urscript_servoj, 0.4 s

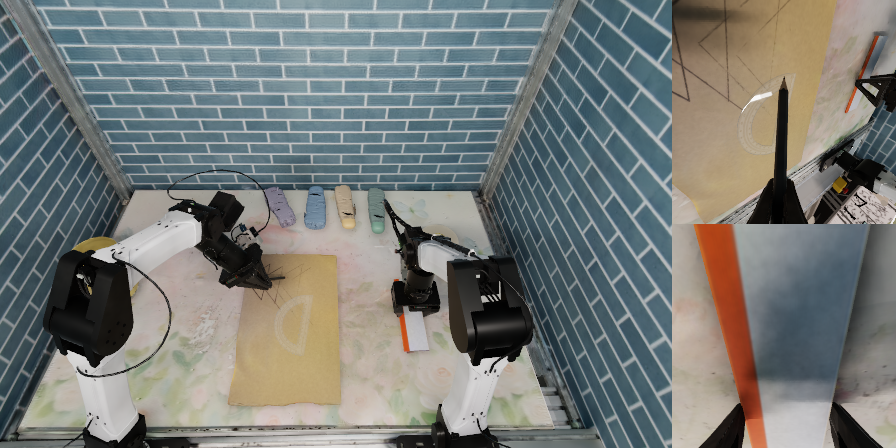R joints 6 106 65 -50 1 6, 307 -275 17, -3 -1 -100, 0 -100 1, 58. L joints -21 111 88 -60 39 -25, 324 71 123, -14 -61 -78, 8 -79 60, 6. Camera -140 -72 862, 66 -2 -75, -2 -100 1
servoj([0.1103, 1.8445, 1.1258, -0.8660, 0.0092, 0.1075]) # right
rq_move(97) # right
servoj([-0.3668, 1.9322, 1.5364, -1.0485, 0.6730, -0.4355]) # left
rq_move(238) # left

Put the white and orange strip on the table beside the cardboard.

servoj([0.1073, 1.8240, 1.1189, -0.8581, -0.0038, 0.1068]) # right
rq_move(109) # right
rq_move(255) # left
